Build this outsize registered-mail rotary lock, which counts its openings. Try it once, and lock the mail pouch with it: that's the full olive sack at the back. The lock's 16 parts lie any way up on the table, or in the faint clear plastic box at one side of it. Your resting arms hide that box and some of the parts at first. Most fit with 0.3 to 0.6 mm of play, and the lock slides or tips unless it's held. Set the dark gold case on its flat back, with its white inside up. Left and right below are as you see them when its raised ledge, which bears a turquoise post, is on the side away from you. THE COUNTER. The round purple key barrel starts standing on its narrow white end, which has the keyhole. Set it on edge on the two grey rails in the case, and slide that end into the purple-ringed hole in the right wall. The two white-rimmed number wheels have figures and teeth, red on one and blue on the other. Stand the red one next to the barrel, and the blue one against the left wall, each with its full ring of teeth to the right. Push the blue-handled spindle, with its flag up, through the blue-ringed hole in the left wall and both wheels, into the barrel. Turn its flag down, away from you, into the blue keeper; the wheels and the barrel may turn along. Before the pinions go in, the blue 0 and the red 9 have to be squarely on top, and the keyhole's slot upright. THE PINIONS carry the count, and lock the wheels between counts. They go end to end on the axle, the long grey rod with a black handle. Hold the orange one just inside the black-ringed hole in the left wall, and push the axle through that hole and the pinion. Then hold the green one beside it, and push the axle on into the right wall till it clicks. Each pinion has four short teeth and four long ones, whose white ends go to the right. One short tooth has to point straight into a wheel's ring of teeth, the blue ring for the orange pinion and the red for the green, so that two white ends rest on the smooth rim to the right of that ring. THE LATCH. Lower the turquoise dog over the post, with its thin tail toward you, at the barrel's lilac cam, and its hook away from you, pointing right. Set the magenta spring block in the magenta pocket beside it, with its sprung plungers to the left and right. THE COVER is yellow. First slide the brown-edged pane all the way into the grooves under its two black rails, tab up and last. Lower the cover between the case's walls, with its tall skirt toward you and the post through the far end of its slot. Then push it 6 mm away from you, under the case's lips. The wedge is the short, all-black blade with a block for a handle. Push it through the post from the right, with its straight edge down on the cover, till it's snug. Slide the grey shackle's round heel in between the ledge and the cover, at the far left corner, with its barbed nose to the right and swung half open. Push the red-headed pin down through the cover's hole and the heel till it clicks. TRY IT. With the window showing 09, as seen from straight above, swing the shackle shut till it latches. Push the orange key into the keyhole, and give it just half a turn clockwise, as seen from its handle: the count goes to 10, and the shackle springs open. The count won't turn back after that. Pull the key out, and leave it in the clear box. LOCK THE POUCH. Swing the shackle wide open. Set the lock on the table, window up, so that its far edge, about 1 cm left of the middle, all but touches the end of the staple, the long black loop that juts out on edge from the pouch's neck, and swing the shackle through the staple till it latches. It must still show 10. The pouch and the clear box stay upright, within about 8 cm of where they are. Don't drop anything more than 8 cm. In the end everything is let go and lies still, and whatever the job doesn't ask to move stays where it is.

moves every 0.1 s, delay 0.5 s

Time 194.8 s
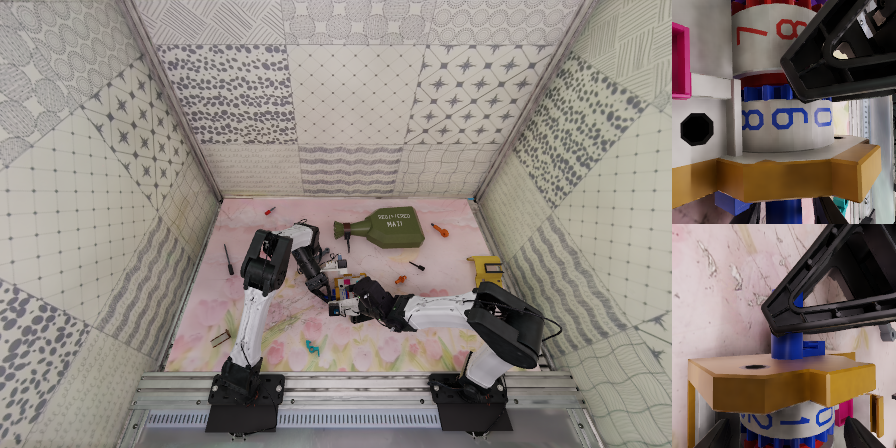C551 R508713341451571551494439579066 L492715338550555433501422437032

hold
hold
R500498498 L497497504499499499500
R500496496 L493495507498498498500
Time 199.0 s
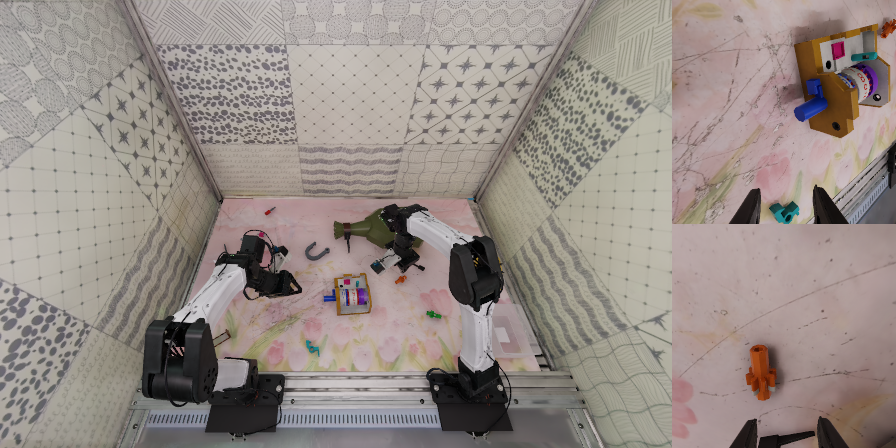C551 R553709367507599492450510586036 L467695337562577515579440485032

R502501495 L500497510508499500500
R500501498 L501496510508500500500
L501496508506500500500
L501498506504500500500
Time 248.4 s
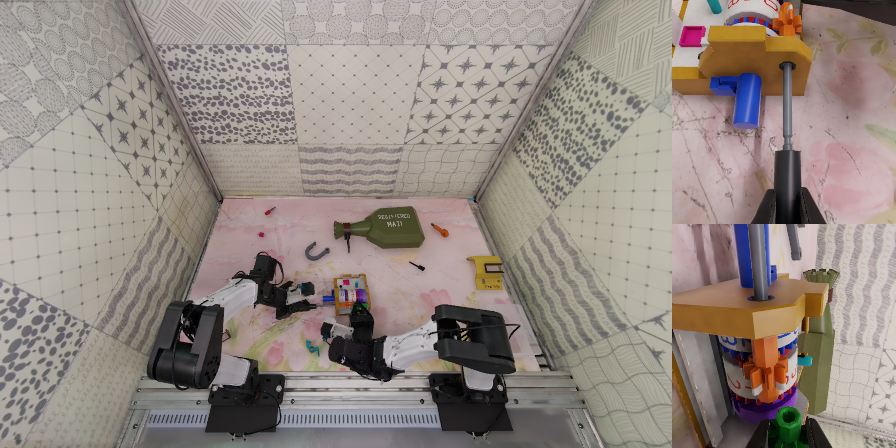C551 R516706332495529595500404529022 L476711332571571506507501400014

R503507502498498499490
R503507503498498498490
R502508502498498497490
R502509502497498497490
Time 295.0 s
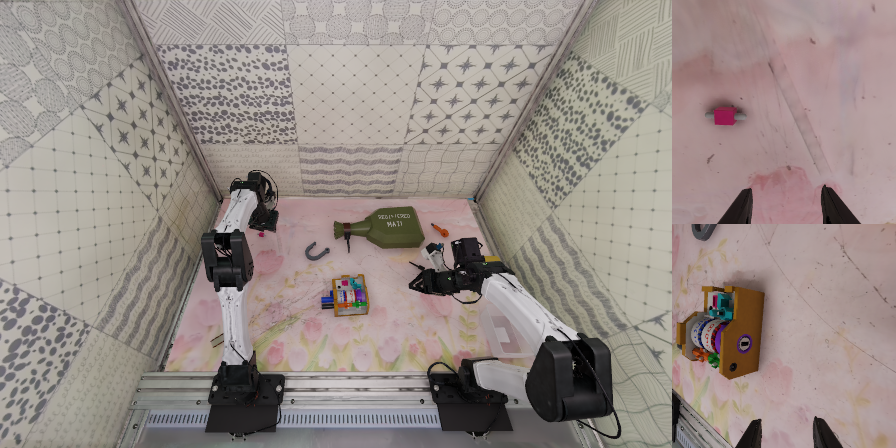C551 R558693341440576525580558517031 L433703402505598518599498484042

L476514517503500503500
L477515517503500503500
L477515517503499503500
L477515515503499503500
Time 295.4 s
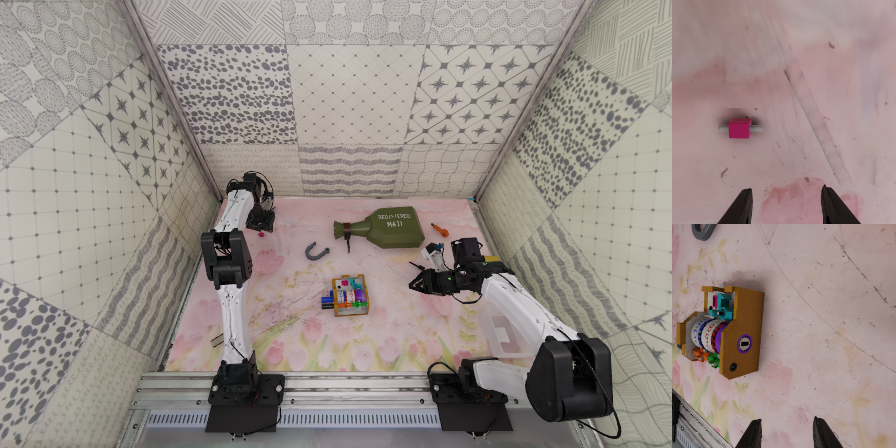C551 R558693341440576525580558517031 L430706404506598517598497481042

L478513514503499503500
L480512513503499503500
L481511513503498502500
L482511513503498502500
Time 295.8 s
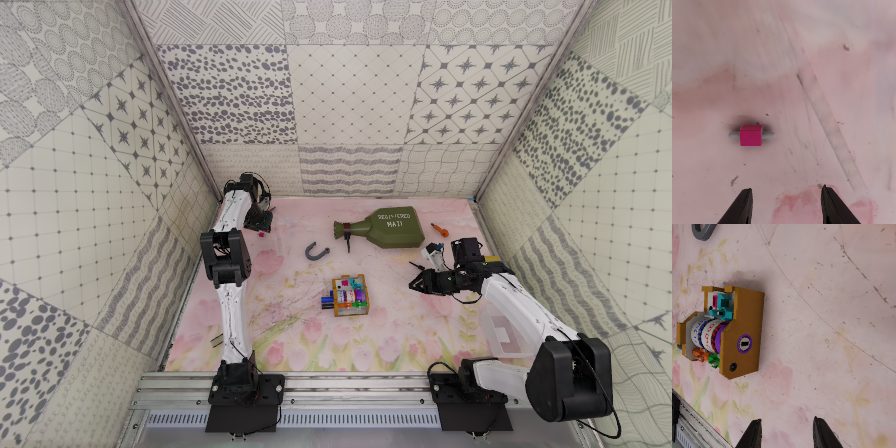C551 R558693341440576525580558517031 L428707406506598517598497479042

L482511513503498503500
L482510513503498503500
L484509511502498503500
L488505507502498503500
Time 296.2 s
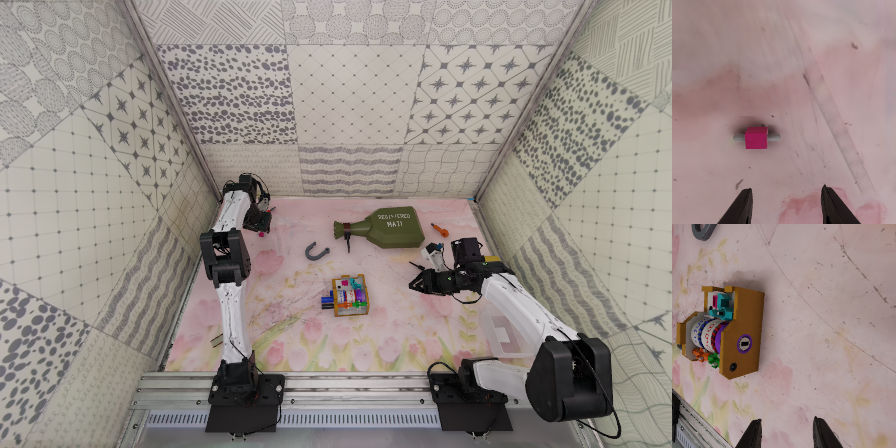C551 R558693341440576525580558517031 L427708406506598517598497478042

L493500504
L498498502
hold
hold
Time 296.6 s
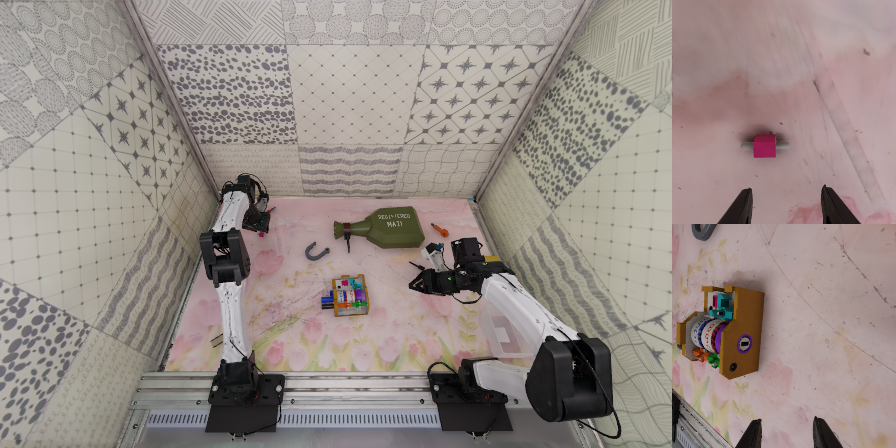C551 R558693341440576525580558517031 L424711408506598518598498480042

L501499498
L501499498
L501499498
L502499498
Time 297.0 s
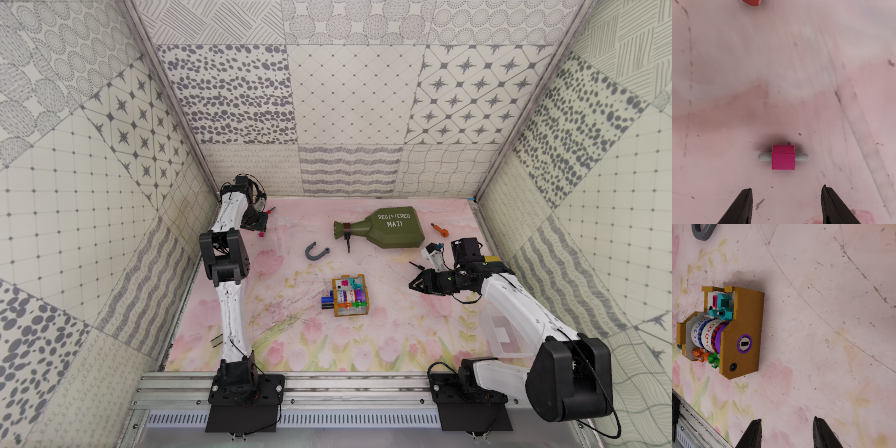C551 R558693341440576525580558517031 L422711409504598520598500480042

L501499498
L501498499
L500497500
L500496501
L500496501
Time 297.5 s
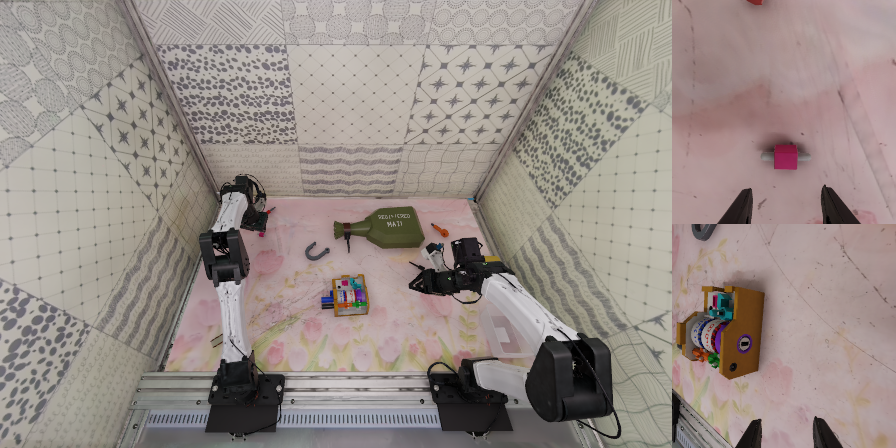C551 R558693341440576525580558517031 L422711409504598519598500481042

L500496501
L500496501
L500496501
L500496501
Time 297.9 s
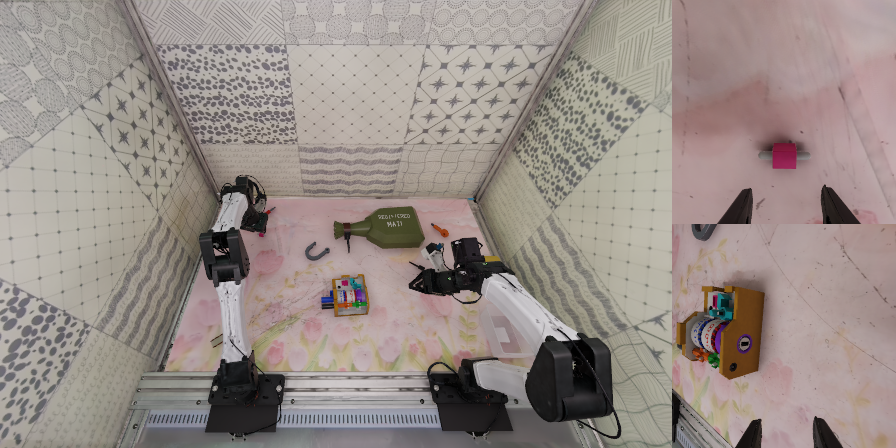C551 R558693341440576525580558517031 L422712409504598519598500481042

L500502503501501500500
L500507504
L500511505501502499500
L500513504
L501516503
L503519502498502499500
L503522501498502499500
L503523500497502499500
L503525500497502499500
L503524500497502499500
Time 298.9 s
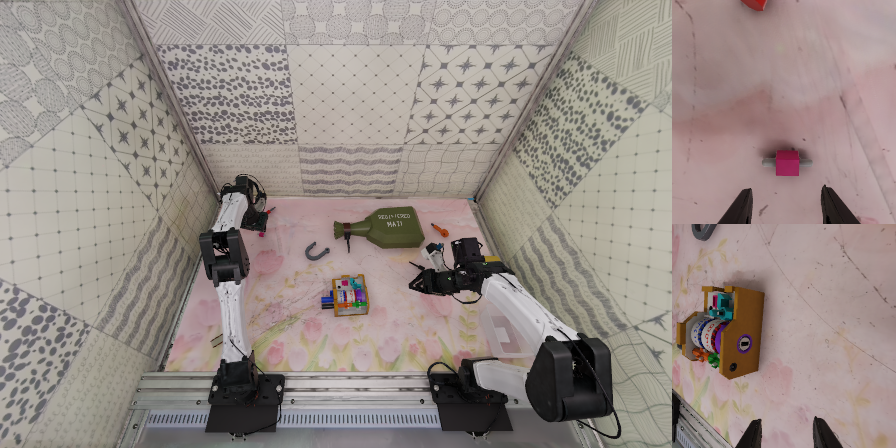C551 R558693341440576525580558517031 L422712410504598522598501480042

L503524499496502499500
L503524498496502499500
L503523497496501499500
L502524497495501499500
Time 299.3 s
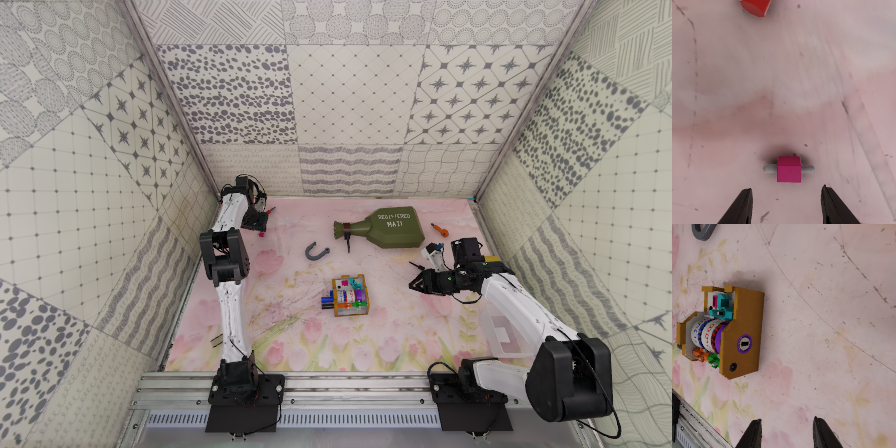C551 R558693341440576525580558517031 L422712411503597523598501480042

L502523497495501499500
L502522497495501499500
L502519498496501499500
L501511499
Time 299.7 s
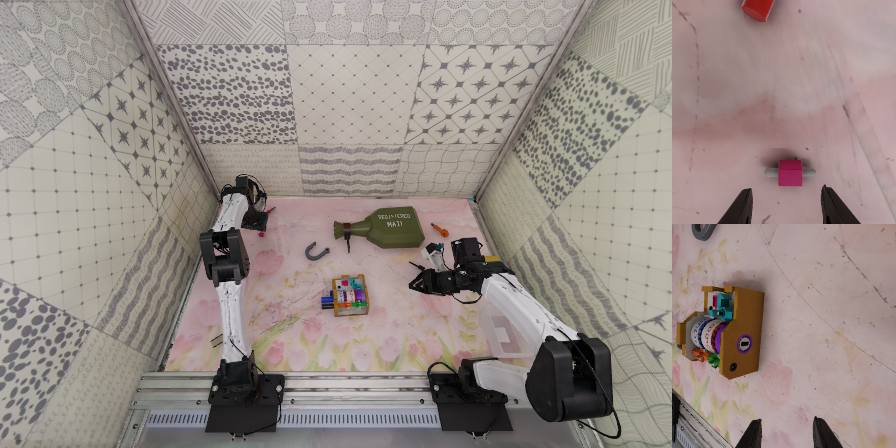C551 R558693341440576525580558517031 L422713412503597524598502480042

L501502500
L501497501
L501497501
L501497501
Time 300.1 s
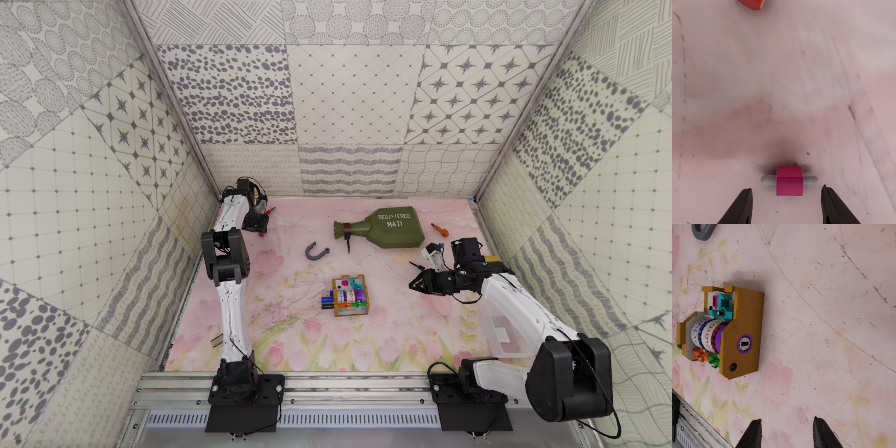C551 R558693341440576525580558517031 L422718411504598520598500479042

L501497501
L501497501
L500498500
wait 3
L500499499500500500460
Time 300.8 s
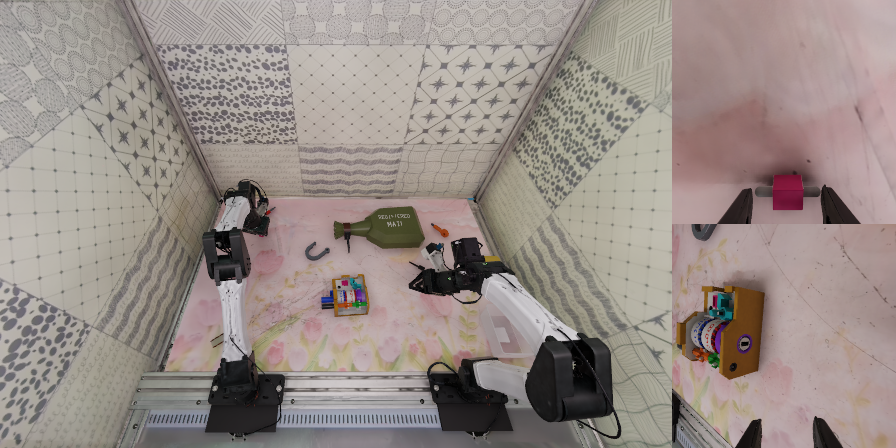C551 R558693341440576525580558517031 L422719411504598519598500479042

L500499499500500500460
L500499499500500500481
L500499499500500500485
L500499499500500500485
L500499499500500500485
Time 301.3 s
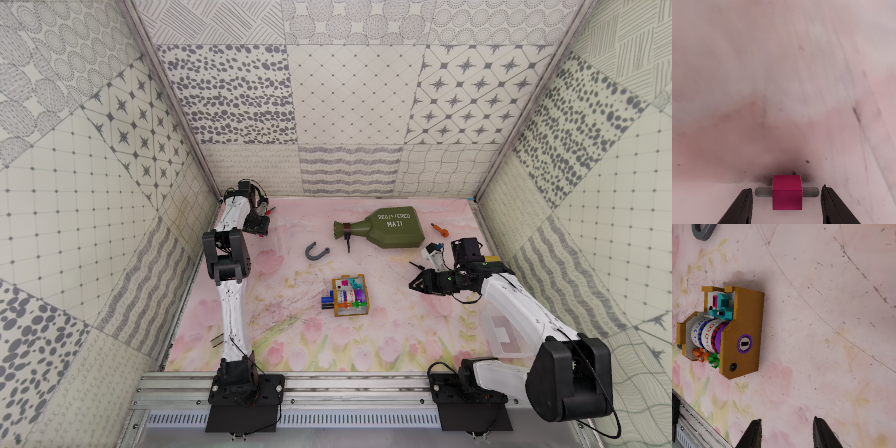C551 R558693341440576525580558517031 L422719411504598519598500479019

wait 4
L500495500
L501490500
L500475500
L500461501
L511463495501499501490
L524478483499497501490
L533492473495496501490
L537490476498495503490
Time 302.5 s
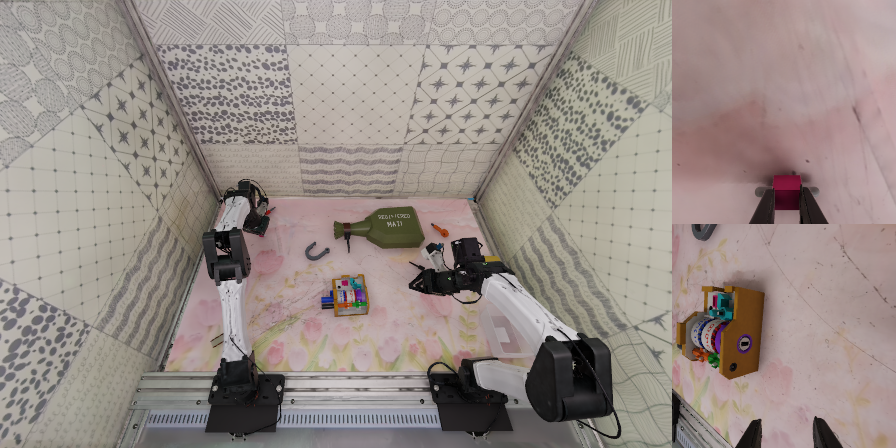C551 R558693341440576525580558517031 L422718410505598518598499479016

L534484483503494504490
L530483483504492505490
L517484493505492504490
L517486494506491505490
